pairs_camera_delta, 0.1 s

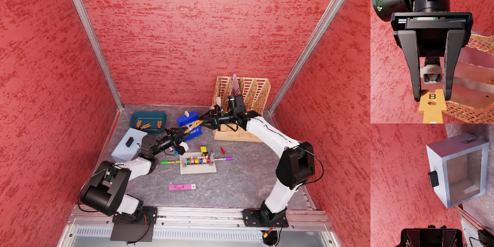R 78 -11 788, -93 13 33, 30 79 53, 26. L 5 38 753, 87 -46 20, 29 79 54, 25. Camera 872, 2 -63 -77

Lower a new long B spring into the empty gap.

R: position x=+0 y=-1 z=+0 rotation rx=+0.0 ry=+0.1 rz=+0.0 grip=-7 | L: position x=+0 y=+0 z=+1 rotation rx=-0.5 ry=+0.0 rz=+0.0 grip=-18
